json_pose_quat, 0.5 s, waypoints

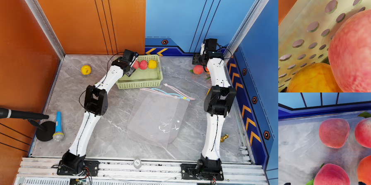R 633 -363 111, 61 -6 -79, -10 -100 0, 71. L 629 112 38, 64 8 -76, -46 -75 -47, 75. Camera -99 -11 933, 51 3 -86, 3 -100 -1
{"right": {"position": [0.633, -0.363, 0.111], "rotation": [0.018, 0.945, -0.046, 0.323], "gripper": 0.071}, "left": {"position": [0.629, 0.112, 0.038], "rotation": [0.154, -0.885, 0.315, -0.307], "gripper": 0.075}}

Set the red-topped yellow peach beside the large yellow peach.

{"right": {"position": [0.630, -0.361, 0.151], "rotation": [0.017, 0.936, -0.042, 0.350], "gripper": 0.072}, "left": {"position": [0.633, 0.111, 0.040], "rotation": [0.145, -0.883, 0.315, -0.316], "gripper": 0.074}}
